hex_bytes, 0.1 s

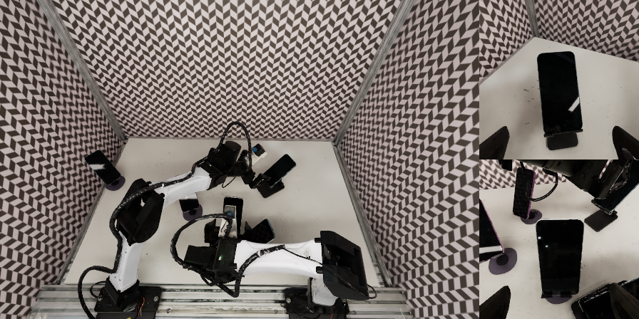R -24 696 290, 7 50 86, 99 3 -10, 98. L 93 693 515, 83 44 35, 39 -1 -92, 98. Camera 869, 1 78 63, 100 -1 0

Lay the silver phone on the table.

8008008008008008000207FA8037FB7FE7F97FD020
